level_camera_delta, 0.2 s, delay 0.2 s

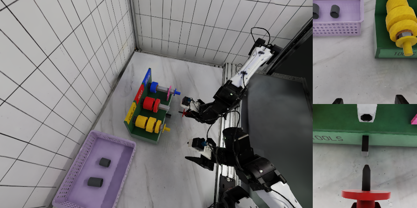R 159 676 334, -62 76 19, 28 -1 96, 15. L 131 597 129, -77 58 25, 31 -1 95, 49. Camera 798, 0 86 50, 100 1 0

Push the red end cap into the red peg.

R460494509502501507485 L501502499499500499501
